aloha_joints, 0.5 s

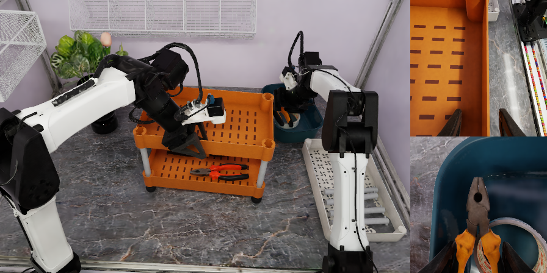R joints -1 138 119 -45 -20 -2, 575 -261 51, 43 33 -84, 16 -94 -29, 53. L joints -37 98 94 -65 34 53, 249 -1 217, -11 -63 -77, -99 12 4, 40. Camera -249 -4 768, 69 -1 -72, 0 -100 1
[-0.647, 1.712, 1.647, -1.129, 0.598, 0.917, 0.45, -0.020, 2.417, 2.081, -0.780, -0.357, -0.041, 0.61]

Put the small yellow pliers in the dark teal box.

[-0.650, 1.702, 1.643, -1.124, 0.595, 0.923, 0.46, -0.022, 2.422, 2.056, -0.739, -0.322, -0.042, 0.73]
